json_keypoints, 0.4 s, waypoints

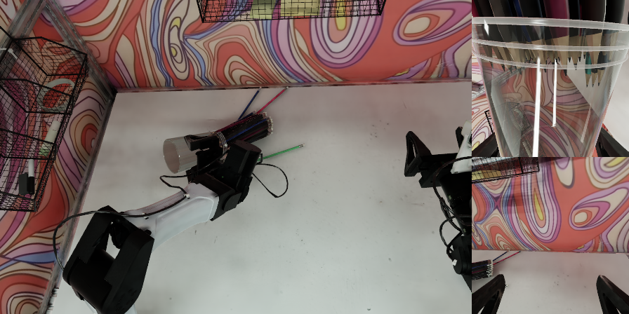R 400 -280 252, 98 17 -5, 17 -98 -13, 89. L 433 228 133, 65 71 -28, -52 14 -84, 86. Camera 17 -13 846, 49 15 -86, 7 -99 -13
{"right": {"points": [282.1, -301.1, 258.2, 391.1, -227.0, 259.7, 409.2, -333.5, 245.2]}, "left": {"points": [355.3, 142.7, 165.7, 405.7, 235.4, 87.7, 460.4, 220.2, 177.5]}}

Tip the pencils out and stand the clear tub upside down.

{"right": {"points": [282.1, -301.1, 258.3, 391.1, -227.0, 259.8, 409.2, -333.5, 245.3]}, "left": {"points": [304.9, 189.5, 158.7, 352.0, 288.8, 91.3, 408.9, 265.6, 162.8]}}
